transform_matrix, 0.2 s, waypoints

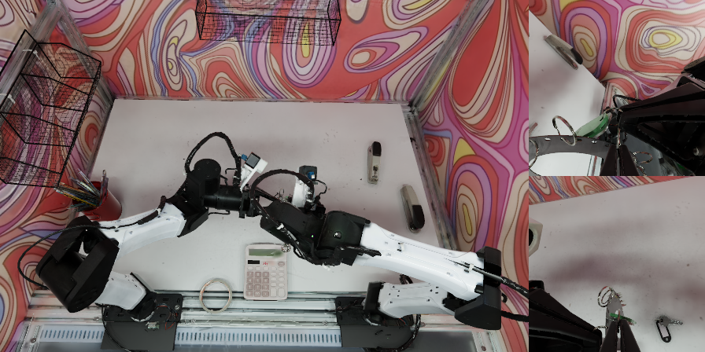R 210 -73 242, 78 13 -61, 1 -98 -20, 2. L 208 -40 224, -7 -99 -11, -62 -4 79, 2. Camera -123 -5 932, 50 0 -87, 1 -100 1
right matrix: 0.624 0.015 0.782 0.210 -0.144 -0.980 0.134 -0.073 0.768 -0.196 -0.609 0.242; gripper: 0.002
left matrix: 0.783 -0.618 -0.070 0.208 -0.122 -0.042 -0.992 -0.040 0.609 0.785 -0.108 0.224; gripper: 0.002

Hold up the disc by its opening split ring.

right matrix: 0.630 0.023 0.776 0.210 -0.138 -0.980 0.141 -0.072 0.764 -0.196 -0.615 0.241; gripper: 0.000
left matrix: 0.784 -0.618 -0.050 0.210 -0.106 -0.054 -0.993 -0.040 0.611 0.784 -0.108 0.224; gripper: 0.000
